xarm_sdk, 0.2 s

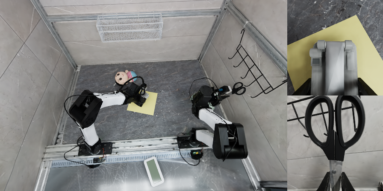R 199 -487 228, 10 -100 1, -98 -9 -19, 16. L 319 9 47, 42 -38 -82, -67 -74 0, 66. Camera -184 19 871, 54 -3 -84, -7 -100 0
right.set_servo_cartesian([199.2, -487.1, 228.3, -88.0, -79.1, -176.5])
right.set_gripper_position(152)
left.set_servo_cartesian([318.7, 9.3, 46.8, 179.9, -34.4, -42.1])
left.set_gripper_position(611)

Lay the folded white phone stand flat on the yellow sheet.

right.set_servo_cartesian([206.0, -501.4, 216.8, -87.9, -78.8, -176.3])
right.set_gripper_position(0)
left.set_servo_cartesian([316.8, 8.5, 38.7, 179.8, -34.3, -42.2])
left.set_gripper_position(221)
